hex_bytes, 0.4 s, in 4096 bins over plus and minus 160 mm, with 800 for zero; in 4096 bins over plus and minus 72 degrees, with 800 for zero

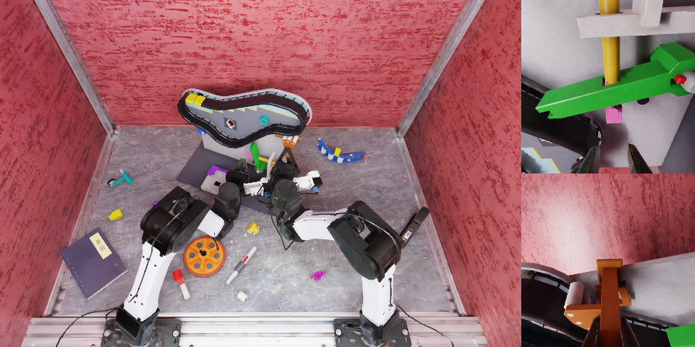R 97 739 586, 14 -10 98, -23 97 13, 14. L -36 852 624, 19 1 98, -1 100 -1, 25. Camera 962, 2 82 57, 100 -3 0

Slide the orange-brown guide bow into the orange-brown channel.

7AF7EA8047CA7FC753FFF800800800800800800BB1
